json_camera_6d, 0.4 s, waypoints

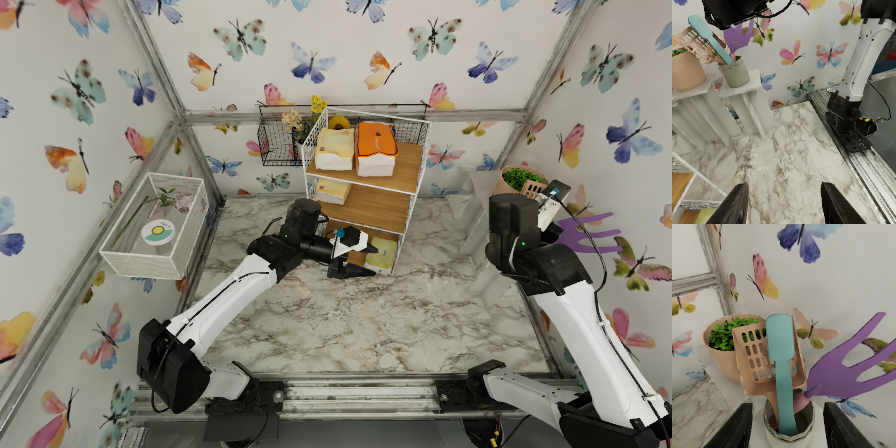R 438 -12 612, 74 -35 57, 65 57 -50, 48. L 79 85 644, 96 25 11, -18 87 -46, 48. Camera 896, -1 -63 -77
{"right": {"position": [0.438, -0.012, 0.612], "rotation": [0.151, -0.741, -0.655, 0.652, 0.572, -0.497], "gripper": 0.048}, "left": {"position": [0.079, 0.085, 0.644], "rotation": [0.208, -0.426, -0.881, -0.176, 0.869, -0.462], "gripper": 0.048}}

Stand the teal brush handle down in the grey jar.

{"right": {"position": [0.438, -0.012, 0.612], "rotation": [0.150, -0.743, -0.653, 0.652, 0.571, -0.499], "gripper": 0.048}, "left": {"position": [0.080, 0.086, 0.646], "rotation": [0.213, -0.432, -0.876, -0.177, 0.865, -0.470], "gripper": 0.049}}
